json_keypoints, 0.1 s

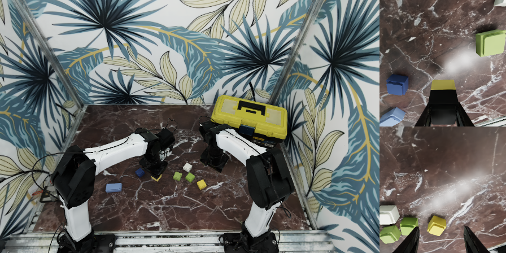R 282 -180 82, -2 0 -100, -57 -82 1, 54. L 260 68 78, -2 2 -100, -55 -84 -1, 30. Camera -125 -67 881, 62 -2 -78, -1 -100 1
{"right": {"points": [284.1, -180.0, 202.0, 302.8, -149.6, 81.6, 260.7, -210.9, 82.6]}, "left": {"points": [262.8, 64.9, 197.8, 246.0, 46.6, 77.8, 273.7, 88.8, 78.0]}}

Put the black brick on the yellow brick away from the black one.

{"right": {"points": [269.7, -201.5, 193.9, 287.7, -172.1, 72.9, 245.3, -234.6, 75.0]}, "left": {"points": [269.5, 30.1, 208.5, 263.8, 22.8, 88.4, 273.0, 40.5, 88.6]}}
